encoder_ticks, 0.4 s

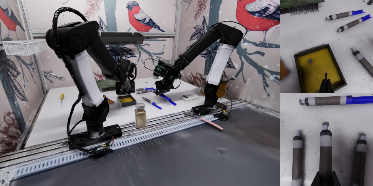R joints 56 79 34 -19 26 43, 221 -108 56, 58 11 -80, 13 -99 -4, 18. L joints -50 72 24 7 -17 -22, 244 88 82, 68 -35 -64, -39 -92 9, 3. Camera -511 336 390, 85 -37 -37, -40 -92 0
2681,2941,2433,1837,2344,2532,18,1478,2871,2320,2130,1851,1800,3

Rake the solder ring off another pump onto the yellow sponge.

2681,2935,2439,1843,2346,2530,0,1478,2871,2320,2130,1851,1800,0
